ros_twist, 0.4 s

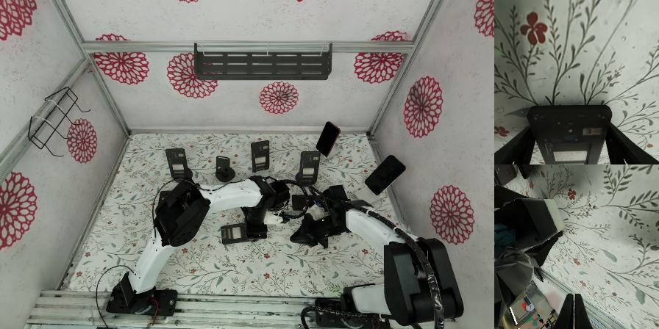R 193 -148 80, -3 70 -71, -22 -70 -68, 1. L 247 -11 14, -2 12 -99, -98 -19 0, 70. Camera -148 -35 867, 63 5 -78, 6 -100 -2

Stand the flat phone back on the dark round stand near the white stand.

right_twist: {linear: {x: 0.000, y: 0.000, z: 0.000}, angular: {x: 0.00, y: 0.00, z: 0.00}}
right_gripper: {position: 0.002}
left_twist: {linear: {x: 0.031, y: 0.003, z: 0.123}, angular: {x: -0.15, y: -0.16, z: 0.10}}
left_gripper: {position: 0.029}
